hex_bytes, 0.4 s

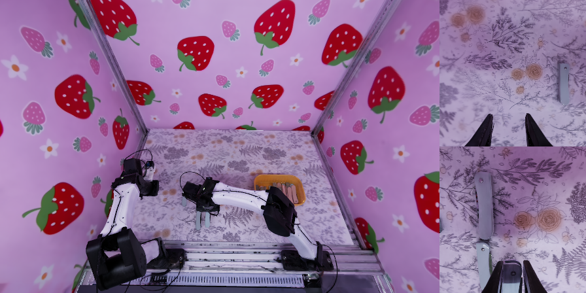R -55 828 314, -4 97 25, 100 4 0, 21. L -312 769 368, 2 93 36, 100 -1 -2, 34. Camera 895, 0 78 63, 100 0 0

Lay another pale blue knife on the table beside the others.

79A7D19257F180C7FBFFF800800800800800800A26
